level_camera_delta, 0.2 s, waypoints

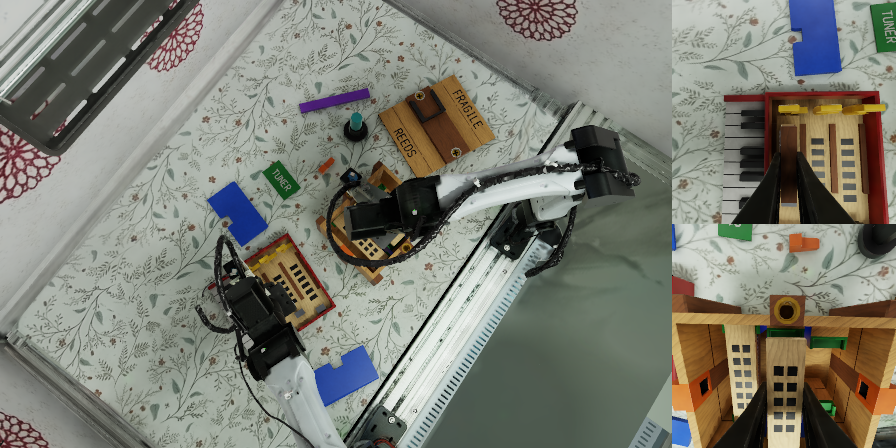R 84 889 179, -17 97 16, 71 0 71, 32. L -154 921 33, -28 87 41, 83 0 55, 15. Camera 985, 0 98 19, 100 0 0

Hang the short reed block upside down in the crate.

R500505500500500500489 L500500500500500500489
